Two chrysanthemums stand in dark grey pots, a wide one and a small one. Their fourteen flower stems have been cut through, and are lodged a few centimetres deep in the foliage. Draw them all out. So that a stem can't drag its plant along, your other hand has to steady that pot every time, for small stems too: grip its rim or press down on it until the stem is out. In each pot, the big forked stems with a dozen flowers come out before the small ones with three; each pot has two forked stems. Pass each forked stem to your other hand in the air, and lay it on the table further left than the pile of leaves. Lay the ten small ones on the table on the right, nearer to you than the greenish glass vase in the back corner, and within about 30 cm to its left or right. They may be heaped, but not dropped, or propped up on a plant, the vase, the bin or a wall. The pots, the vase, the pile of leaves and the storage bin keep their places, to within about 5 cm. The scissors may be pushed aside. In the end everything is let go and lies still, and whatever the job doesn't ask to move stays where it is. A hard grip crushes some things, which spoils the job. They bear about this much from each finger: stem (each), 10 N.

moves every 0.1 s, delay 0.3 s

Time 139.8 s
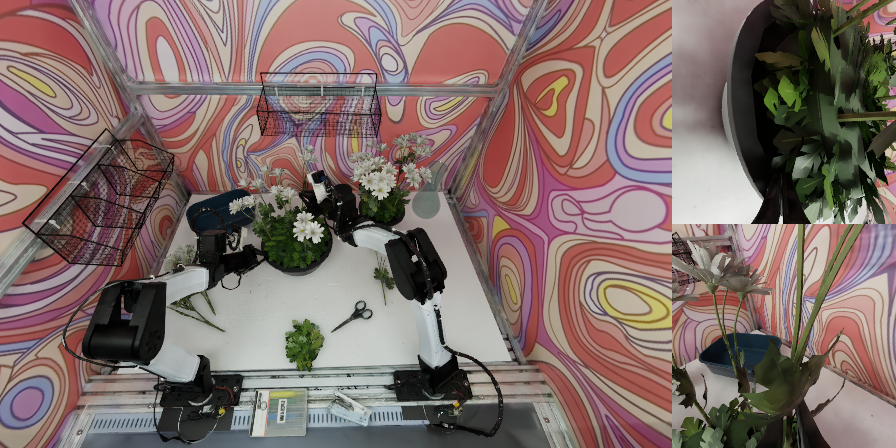C550 R475662419423511563564513576006 L450693379563553557566425496004

R500496500 L496520488490498502500
R500496500 L496520488490498502500
R500496500 L496520488490498502500
R500496500 L496520488490498502500
R512496491503503496500 L496520488490498502500
R525495482505507491500 L496520488490498502500
R529493480506509490500 L496520488490498502500
R533480479509510489500 L496520488490498502500
R535476479511511488500 L496520488490498502500
R534485480508511487500 L496520488490498502500
R535492479506511485500 L496520488490498502500
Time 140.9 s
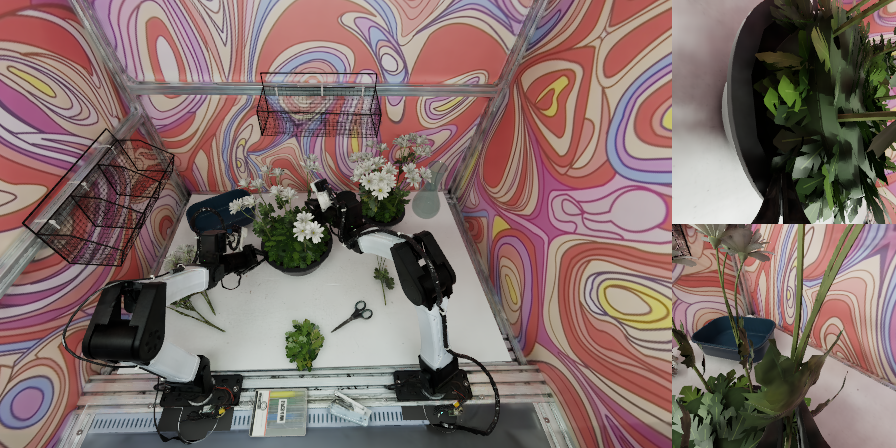C550 R482665413428517567569505573006 L450693379563553557566425496004

R536498479505510484500 L496520488490498502500
R534502478503509484500 L496520488490498502500
R535504477502508483500 L496520488490498502500
R537504476502508482500 L496520488490498502500
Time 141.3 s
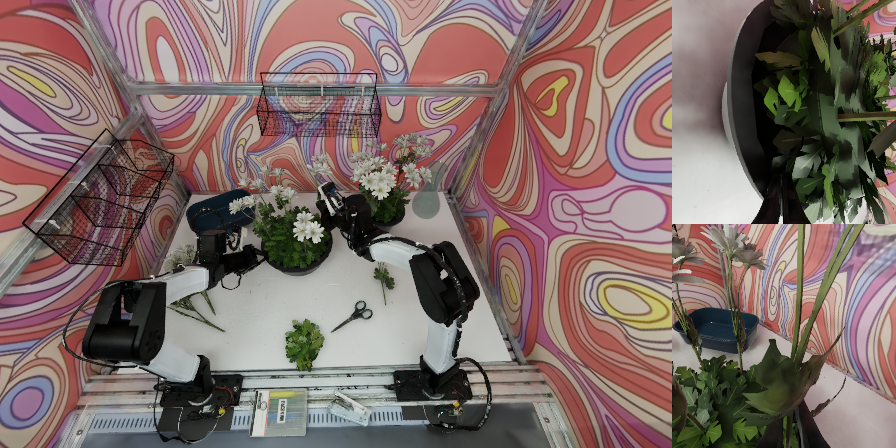C550 R492662407436520574574491567006 L450693379563553557566425496004

R536507476501507482500 L496520488490498502500
R535511475499506482500 L496520488490498502500
R535515475497504481500 L496520488490498502500
R533518476496503482500 L496520488490498502500
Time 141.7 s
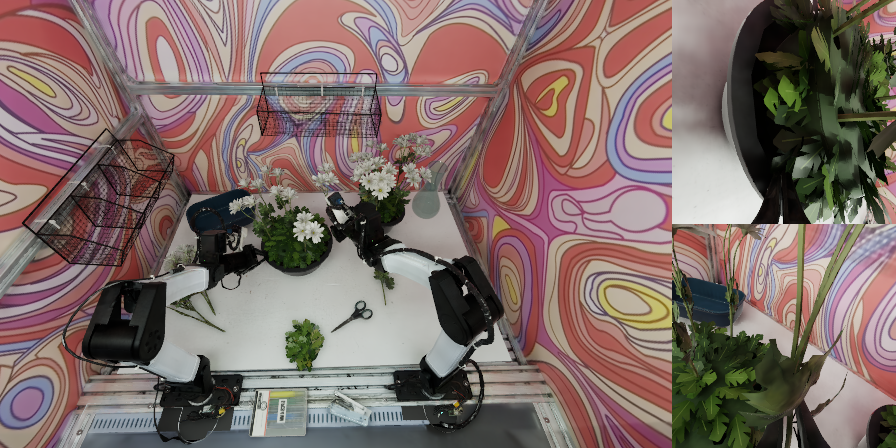C550 R503664397446529579575476561006 L450693379563553557566425496004

R534523475494502481500 L496520488490498502500
R534526475493500481500 L496520488490498502500
R531527475492500482500 L496520488490498502500
R533528475491499484500 L496520488490498502500
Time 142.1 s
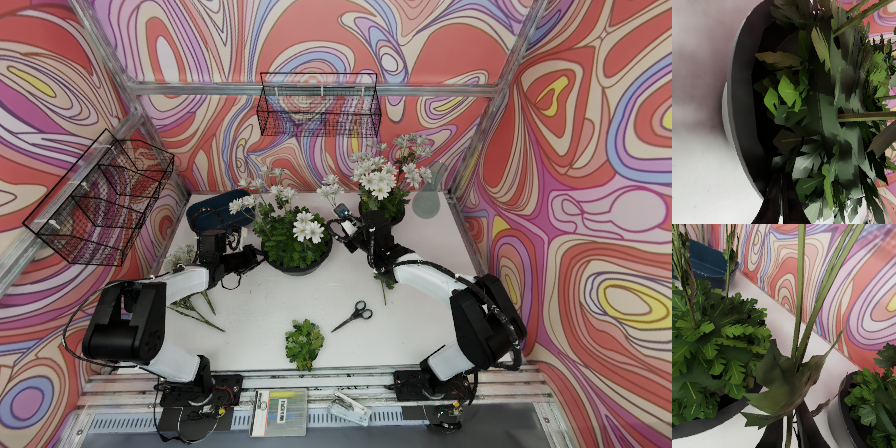C550 R511667391452538579572465560006 L450693379563553557566425496004

R534528475490499485500 L496520488490498502500
R534526476489499486500 L496520488490498502500
R534524477488499488500 L496520488490498502500
R535524477487500490500 L496520488490498502500
